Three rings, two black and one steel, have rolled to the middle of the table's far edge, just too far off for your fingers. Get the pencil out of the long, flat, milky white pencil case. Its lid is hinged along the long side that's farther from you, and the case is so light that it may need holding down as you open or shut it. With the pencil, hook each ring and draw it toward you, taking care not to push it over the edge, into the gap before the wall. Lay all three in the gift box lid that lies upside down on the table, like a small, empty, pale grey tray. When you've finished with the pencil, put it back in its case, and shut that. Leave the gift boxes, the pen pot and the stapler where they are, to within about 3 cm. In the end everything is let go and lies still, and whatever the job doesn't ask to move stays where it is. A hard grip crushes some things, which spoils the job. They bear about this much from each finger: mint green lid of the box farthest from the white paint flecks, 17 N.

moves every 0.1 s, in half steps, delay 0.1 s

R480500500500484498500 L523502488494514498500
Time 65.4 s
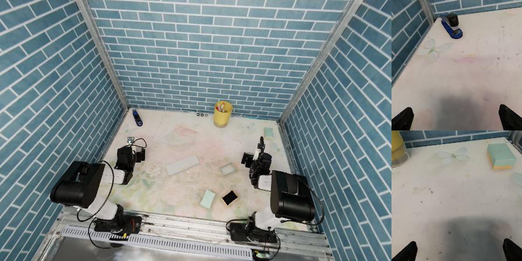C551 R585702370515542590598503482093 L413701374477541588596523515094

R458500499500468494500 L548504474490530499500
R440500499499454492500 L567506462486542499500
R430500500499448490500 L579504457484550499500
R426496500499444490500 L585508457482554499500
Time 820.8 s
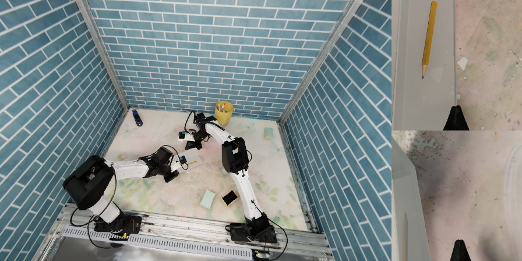C551 R487705380431569479477506597000 L476713342547584528544505410002

R489446485507494509500 L478500498
R491456485505496508500 L474500500
R491460485503496508500 L472500500
R498464472502496506500 L480500500
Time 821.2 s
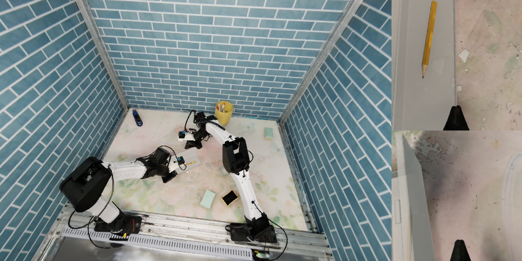C551 R487702379430569480475503597000 L473713342547584528544505410002

R507474461 L488500499
R518486452 L494500498
R521492456 L494500498
R519498462 L494500498
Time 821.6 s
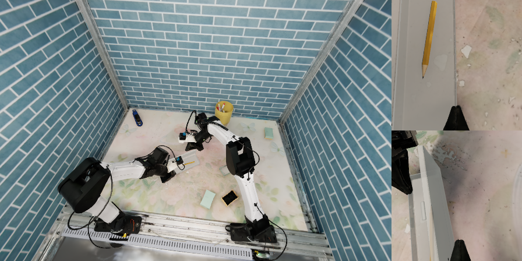C551 R488697372429567478473504596000 L472713342547584528544505410002

R519502462 L494500498
R512504479 L496500498
R506502496
R499502508
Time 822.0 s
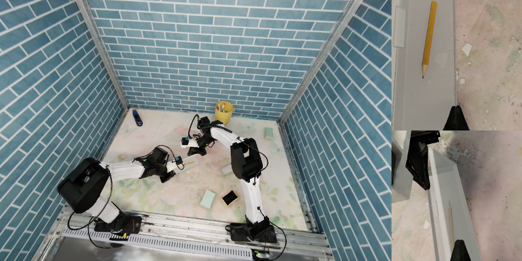C551 R491697365429567478473503596000 L471713342547584527544505410002

R500504506
R500504504 L500500500498500500514
R502506502 L500500500498500500513
R502506502 L502500502500500500510
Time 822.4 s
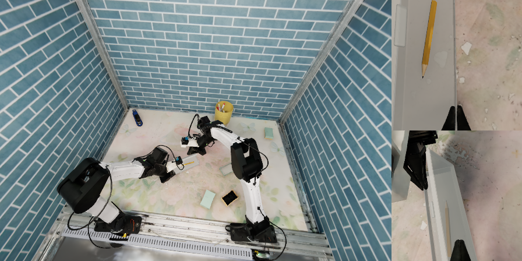C551 R491696366429567479473501596000 L470713341547584526544504410009

R502504502 L504496506
L507494507
L507494507
L498466504
L490438501
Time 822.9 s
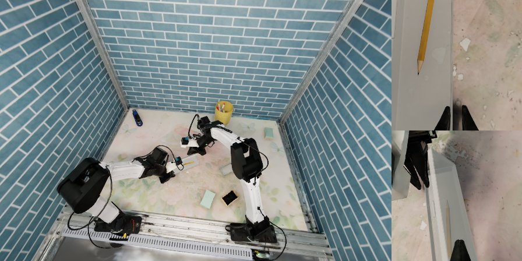C551 R491697366429567479473501596000 L470714341546585525544503410014

L490432499
R505510492 L469436488
R509516483 L446456472
R510518479 L433472463494502504500
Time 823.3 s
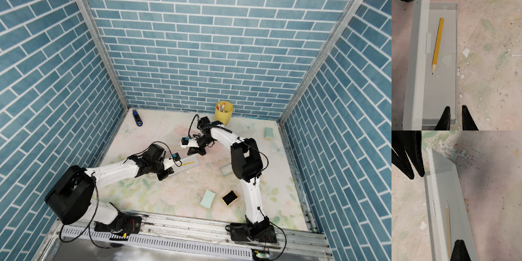C551 R491698365429567479473502596000 L468703342549582529545505411014

R509514481 L428480454494504504500
R505508488506502502500 L434490449491506507500
R505508492506502504500 L438496449491506507500
R504506494506502502500 L450498454492508505500
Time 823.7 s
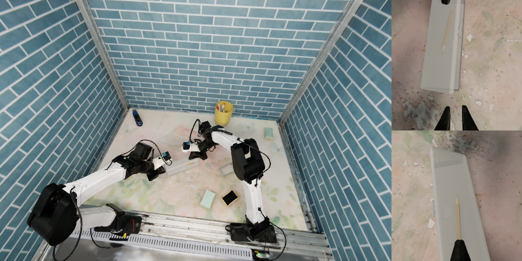C551 R493702361429567478473504596000 L458697338548582531547506412014

R502504500 L463504459492508505500
R502508498 L477510468492508505500
R504510500 L490512475492506503500
R504512498 L495512482494506502500
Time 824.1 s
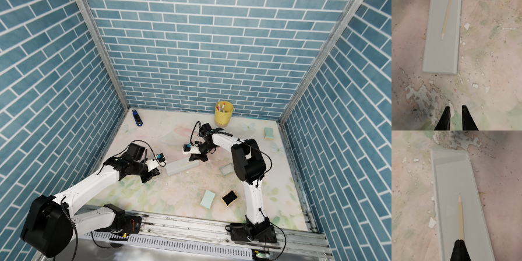C551 R494704360429567478473502596000 L453695335547583530546506411014

R502510498 L495510486496504502500
R502510500 L495508488
R502512500 L497508488
R502512500 L497506490
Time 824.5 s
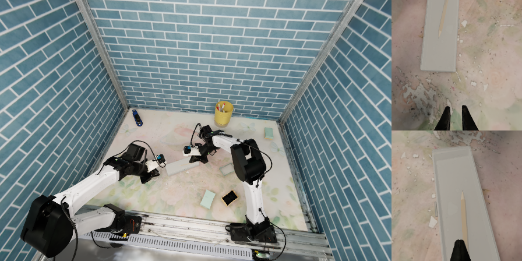C551 R494707359429567479473502596000 L452696334547584528545505411014

R502512500 L497504492
R502508500
R504508500
R504508500
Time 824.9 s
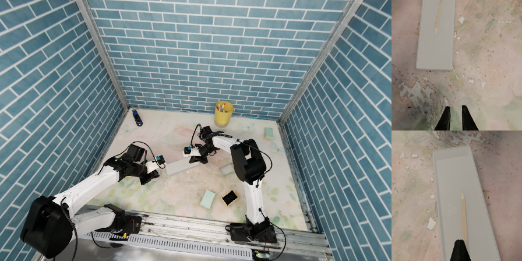C551 R494707359428566479473501596000 L452696333547584527544504410014

R506508500
R506508500
R506508500
R506508500
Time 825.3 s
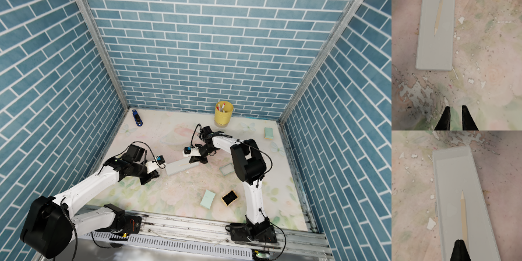C551 R494707359428566479473500596000 L452696333547584527544504410014

R506508500
R506506500
R504506498
R504506500
R504506500
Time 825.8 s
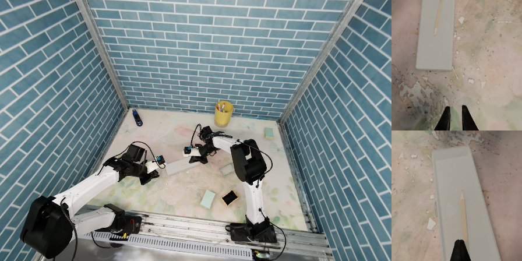C551 R494707359428566480473500596000 L452696333547584527544504410014

R504506500
R502506500
R502504500
R502504500
R502504500
R502504500
R502504500
R502504500
R502504500
R502504500
R502504500
R502496500 L479500518503498492516
R502490500 L461498533505496486516
R500462506500514500500 L446498547509498481524
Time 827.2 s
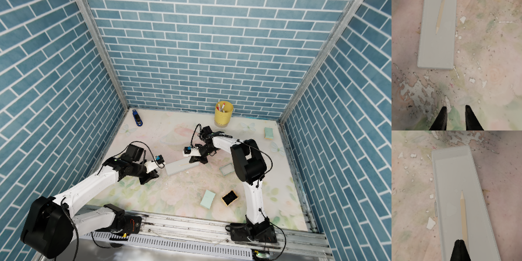C551 R494708359428566480474500596000 L449697334548583528546503411025

R501436510500530500500 L452496548512504479515
R503436538500542504514 L456496546514508477523
R498438572503548512507 L458492546518510476516
R492450601505548516507 L479490532517512483509
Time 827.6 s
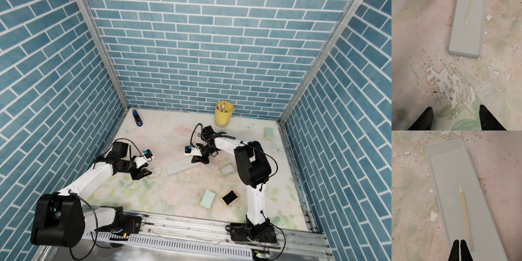C551 R497705360431572489487503599006 L438698341553578534553501415056

R495462611505550516500 L500486520513514489500
R489462591507536517500 L513482513511514493500
R486468593507534517505 L511484511508510495500
R486474597505536516505 L509488511506508496500
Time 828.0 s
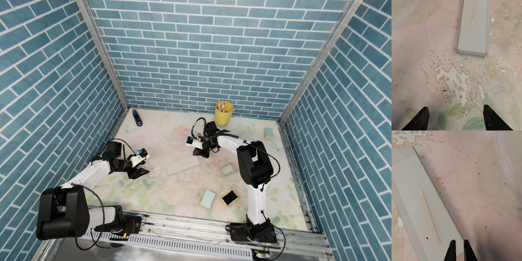C551 R499703372431572507511501599011 L435698343558574536551501414060

R485474586505528516500 L509488511506506498500
R490472593507532515505 L507490509504504498500
R492470599509536517505 L504494506
R489470585509528517500 L502496504
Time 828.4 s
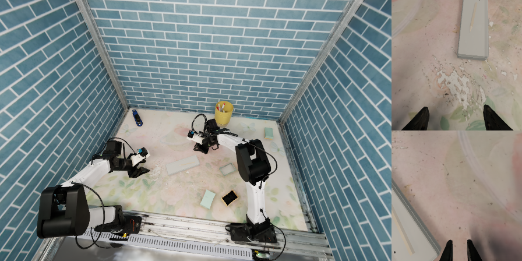C551 R500704383434573519529501596017 L436697345559572536549503413060

R490472593509532517505
R490470601509534515505
R487468589511528515500
R492468595511530515505
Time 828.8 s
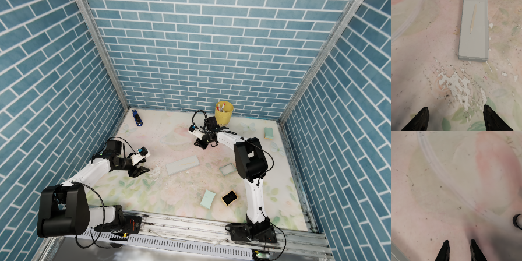C551 R501705394438572531546500589023 L436696345560572536549503413060

R494470599511534515505
R491470589511528515500
R494472595511532515505
R496472599511534515505
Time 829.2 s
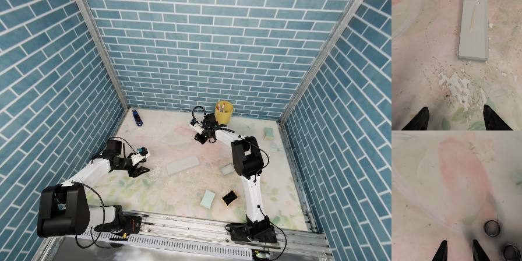C551 R503706404445572543560499580029 L436696345560572536549503413060

R493470587511528515500
R495472591511530513505
R498474595509534513505
R495472585509526513500
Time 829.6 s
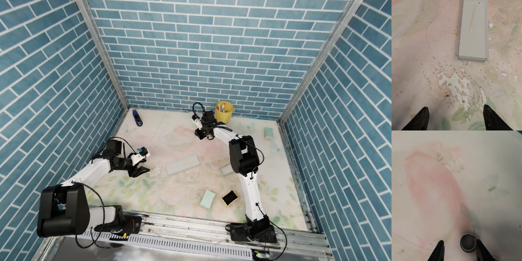C551 R504706416454571553573497568036 L436696345560572536549503413060

R498480574507528511505
R499488564505526512505
R497486566505526512500
R494488551505518512500
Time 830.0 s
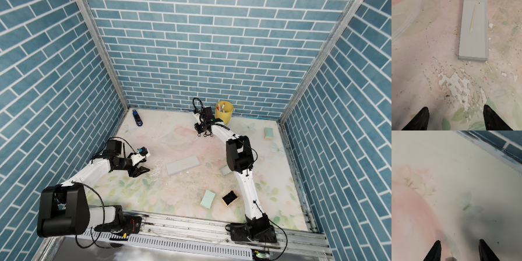C551 R505705427463569562583496555041 L436696345560572536549503413060

R491498533503514512500
R488502521505512512500
R484504521505512512500
R482504522507510511500
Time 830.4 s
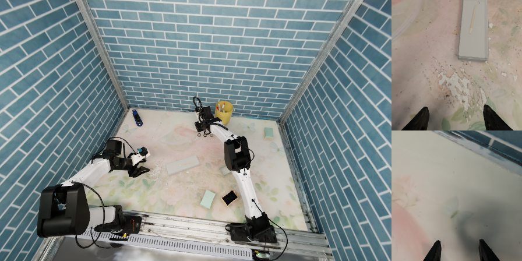C551 R508707430470570565589496545041 L436696345560572536549503413060

R482506524509508511500
R476502524511506511500
R472500522511504511500
R470502521511502511500
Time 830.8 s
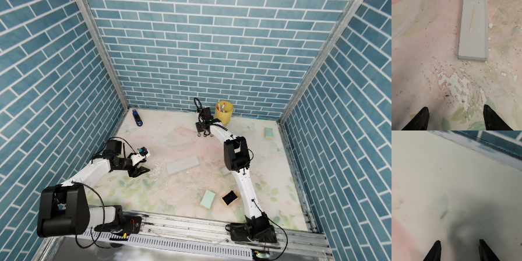C551 R510710431476570567592495538041 L436696345560572536549503413060

R467500517509500513500
R467496517509496513500
R467492515509494513500
R467490515509492511500
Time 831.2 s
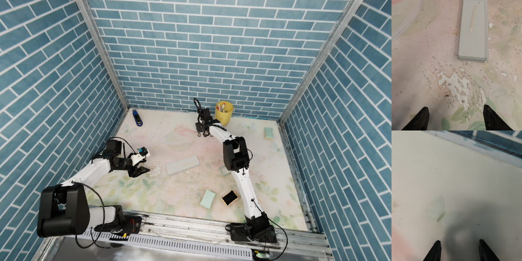C551 R510711432478570568594495535041 L436696345560572536549503413060

R467492515509492511500
R467492513509492511500
R469490513509492509500
R475486510507494509500
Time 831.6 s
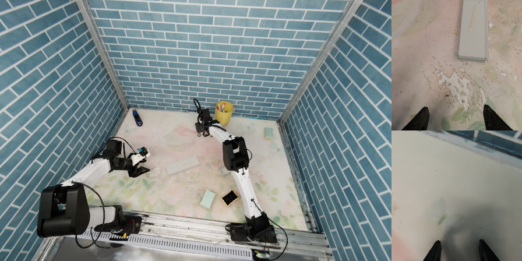C551 R510712433478569569594496535041 L436696345560572536549503413060

R483484507504496506500
R491484507504498504500
R498488506
R500494502
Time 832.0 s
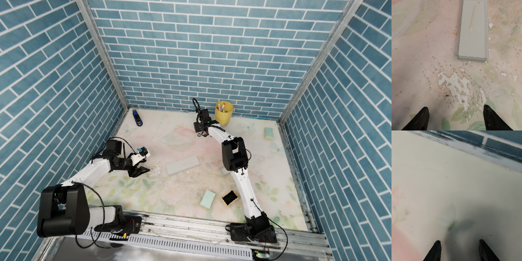C551 R506711434473566570593498537041 L436696345560572536549503413060

R502496500
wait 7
R511488481492488495500
R521480464485478491500
R533476441479468486500
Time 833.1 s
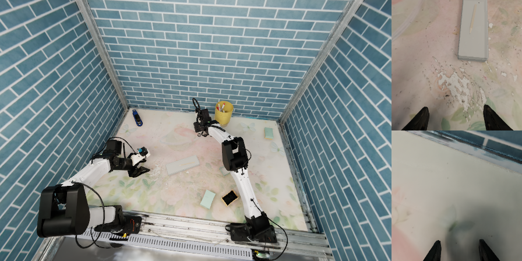C551 R506711434473566570593498538041 L436696345560572536549503413060

R538466429477462486500
R539458443483470489500
R538462447485472489500
R532476445485474489500
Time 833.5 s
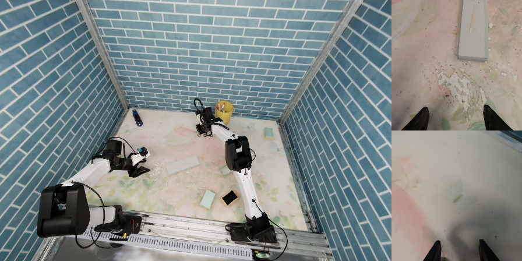C551 R509710426467575557586498552041 L436696345560572536549503413060

R529488439483474489500
R528488444483476491500
R523482460490482495500
R519484468492484495500
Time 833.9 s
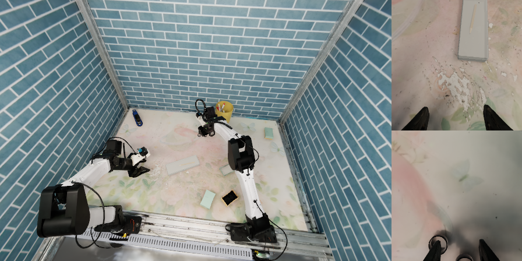C551 R512710419465580548580498560041 L436696345560572536549503413060

R518486472492484495500
R518490470490484495500
R518492474490484495500
R518490478492484497500
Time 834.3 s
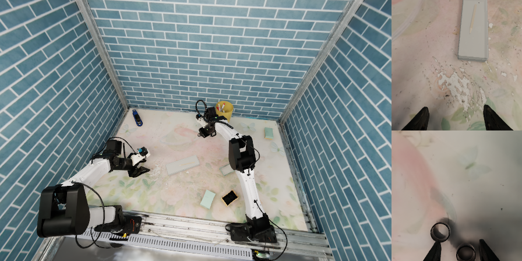C551 R513711416465583543576499565041 L436696345560572536549503413060

R516492481492484497500
R515498483492488497500
R513498485492490499500
R509502487494494498500
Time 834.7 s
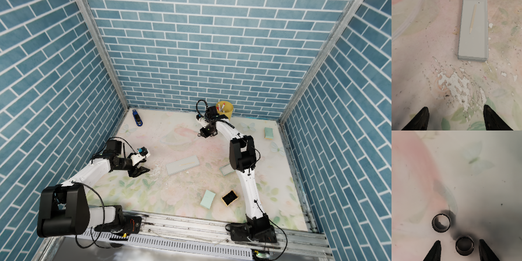C551 R514710415464584540573499569041 L436696345560572536549503413060

R511506487492494499500
R511508489494496498500
R511508489494496498500
R509508491494498500500
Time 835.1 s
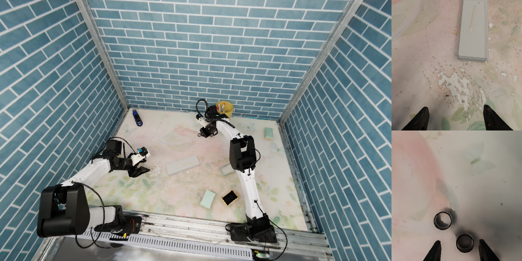C551 R515709414464585539571499570041 L436696345560572536549503413060

R505508492
R502506494
R500504498
R498504498
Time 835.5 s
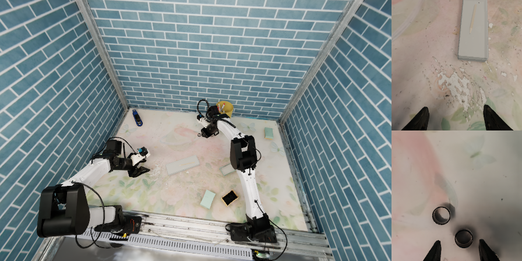C551 R516709414463585536571500571041 L436696345560572536549503413060

R498504500
hold
hold
hold
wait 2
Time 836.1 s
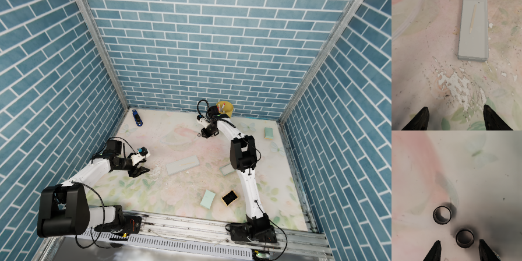C551 R516710413463586536571501571041 L436696345560572536549503413060

hold
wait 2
R503500508502500500495
R507504513502500500495
R505512512
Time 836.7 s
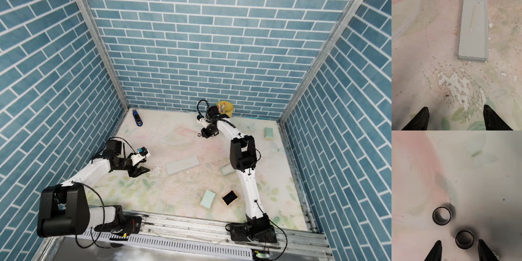C551 R516710414463586536571501571040 L436696345560572536549503413060

R506518505
R506520502
R506518502
R506524502
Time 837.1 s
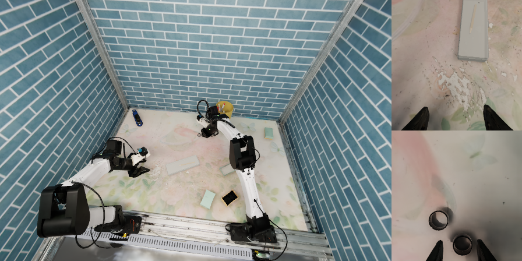C551 R516711415463585537571500571037 L436696345560572536549503413060

R508530499
R508528497
R508522497
R506516500
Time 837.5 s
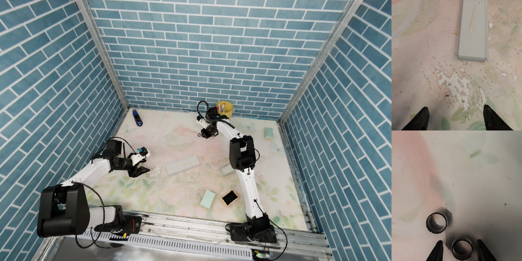C551 R516713415463585537571500571037 L436696345560572536549503413060

R506514498
R508514497
R506514498
R506512498
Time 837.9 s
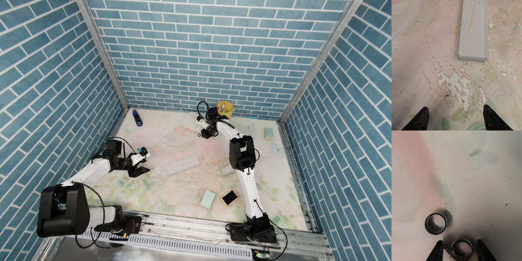C551 R516714415463585537571500571037 L436696345560572536549503413060

R504506500
R502504498
R502504498
R502504498
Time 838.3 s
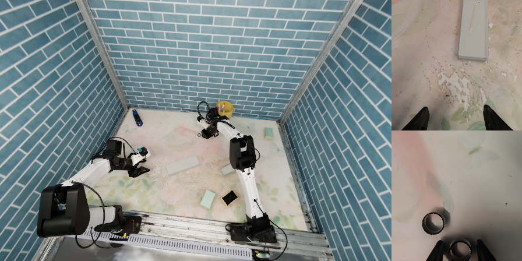C551 R516714415462585537570500571037 L436696345560572536549503413060

R502504496
R502504496
R502504496
R502504498
R502504496
R502504496
R502504496498500498464
R502504496498500498464
R502504496496500498480
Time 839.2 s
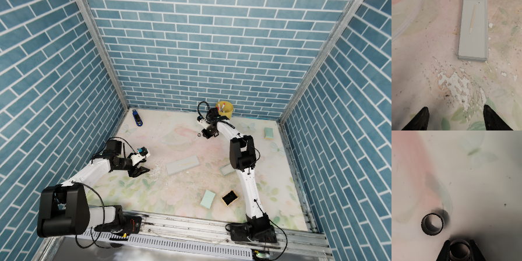C551 R516714416462585538570500571021 L436696345560572536549503413060

R502504494496500498480
R502504496496500498480
R503464490494506496490
R507422483492510495490
R515410463494512495490
R522408448498516498490
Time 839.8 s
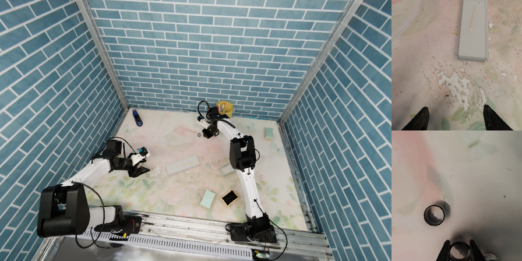C551 R518712414465587534571501570021 L436696345560572536549503413060

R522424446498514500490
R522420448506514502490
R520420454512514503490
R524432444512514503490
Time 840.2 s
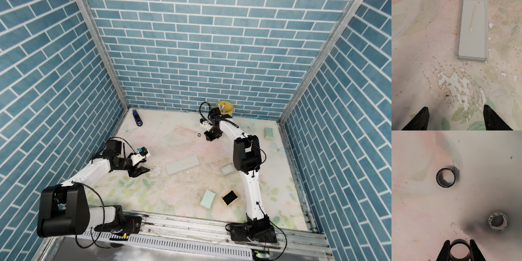C551 R521709404470591529574504567021 L436696345560572536549503413060

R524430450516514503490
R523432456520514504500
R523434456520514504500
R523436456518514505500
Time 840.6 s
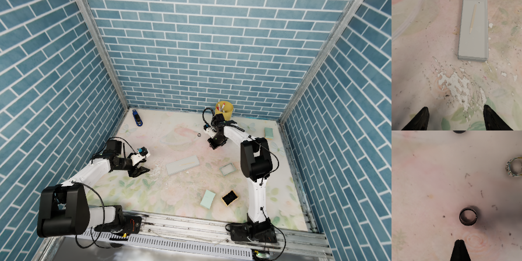C551 R527708389474593525577505563000 L436696345560572536549503413060

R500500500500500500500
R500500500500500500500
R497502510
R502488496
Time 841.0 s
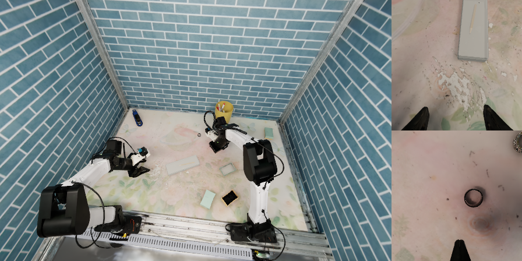C551 R529708383475594525579505561000 L436696345560572536549503413060

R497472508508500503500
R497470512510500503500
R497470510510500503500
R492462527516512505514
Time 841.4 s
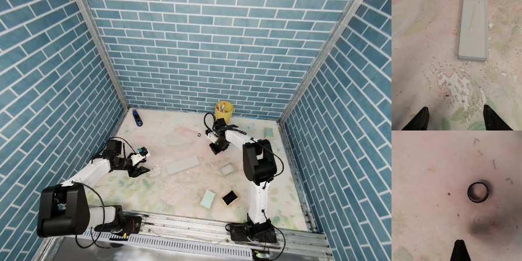C551 R530710381476595522579506561000 L436696345560572536549503413060

R489458541525526508512
R486468553527532508528
R486482555523534506519
R486492553519530507510
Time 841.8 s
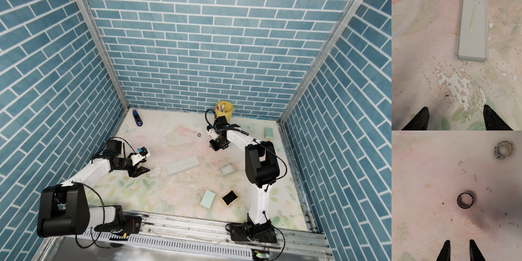C551 R530705386476591533584502554026 L436696345560572536549503413060

R484496545516526505500
R481502542514522505511
R481510536514520505511
R482516532512520505506
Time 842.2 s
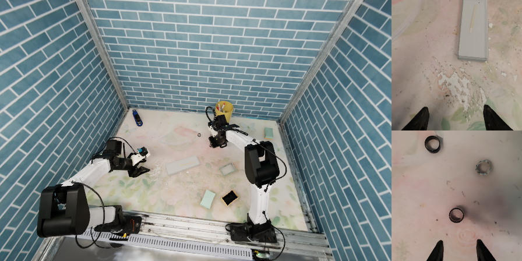C551 R529703390478588542589501545036 L436696345560572536549503413060

R486524527512520505500
R488528525510520503500
R488526523508516503500
R488522521506512502500
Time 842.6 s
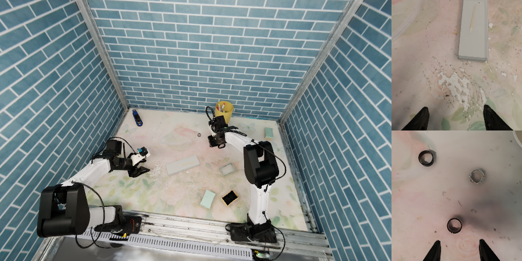C551 R528703393480585548593500538042 L436696345560572536549503413060

R487522515504508502500
R489526509
R488528505
R490528503
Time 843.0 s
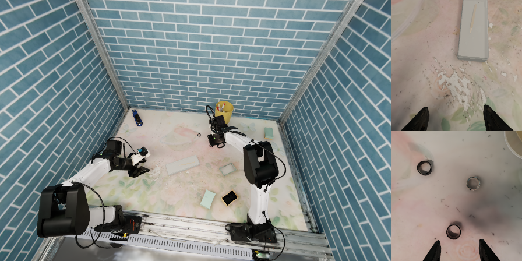C551 R528703396481583552594500534042 L436696345560572536549503413060

R490528503
R490526501
R494516500
R498506502
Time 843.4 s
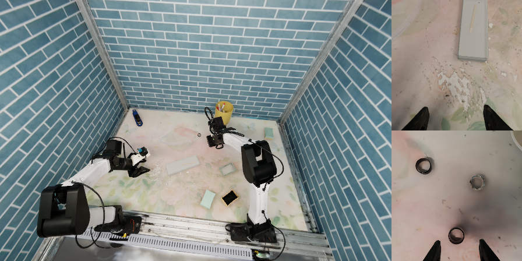C551 R527706396482584552594500533042 L436696345560572536549503413060

R500498504
R502496502
hold
hold
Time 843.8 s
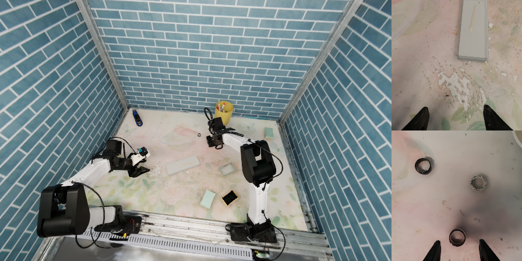C551 R527706396482583552594500533042 L436696345560572536549503413060

R502508498
R500518496
R500518496
R500520496
R498520498
R496522498
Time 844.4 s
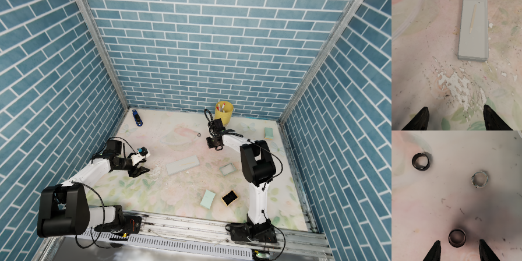C551 R527708395482584552594500533042 L436696345560572536549503413060

R496518498
R496516498500500500496
R496516498
R496518500
